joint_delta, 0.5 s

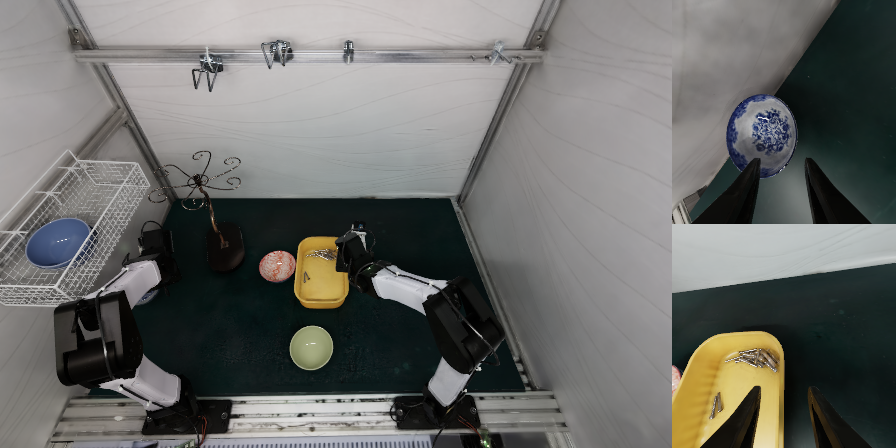R joints 34 97 57 -2 22 30, 410 -108 111, 78 7 -62, -3 -99 -15, 49. L joints 15 92 56 -25 -28 -12, 337 476 90, 30 56 -77, 60 -74 -30, 43. Camera -136 -46 883, 65 -2 -76, -2 -100 1

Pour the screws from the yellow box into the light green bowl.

R500500500500500500499 L499498517517513500501
